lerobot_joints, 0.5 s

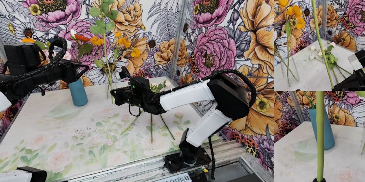R joints 48 73 35 28 10 16, 295 -20 232, 78 61 -16, 57 -79 -25, 4. L joints -27 57 63 -16 23 3, 269 91 392, 63 -76 -16, -77 -64 1, 45. Camera -284 7 633, 80 -20 -57, -25 -97 0
{"right_j1.pos": 48.2, "right_j2.pos": 73.3, "right_j3.pos": 34.9, "right_j4.pos": 28.1, "right_j5.pos": 9.6, "right_j6.pos": 16.3, "right_grip.pos": 5, "left_j1.pos": -26.6, "left_j2.pos": 57.0, "left_j3.pos": 63.1, "left_j4.pos": -16.3, "left_j5.pos": 23.2, "left_j6.pos": 3.0, "left_grip.pos": 48}

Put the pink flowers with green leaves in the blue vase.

{"right_j1.pos": 45.2, "right_j2.pos": 80.1, "right_j3.pos": 34.2, "right_j4.pos": 43.7, "right_j5.pos": 0.3, "right_j6.pos": 11.8, "right_grip.pos": 0, "left_j1.pos": -26.6, "left_j2.pos": 57.0, "left_j3.pos": 63.1, "left_j4.pos": -16.3, "left_j5.pos": 23.2, "left_j6.pos": 3.0, "left_grip.pos": 49}
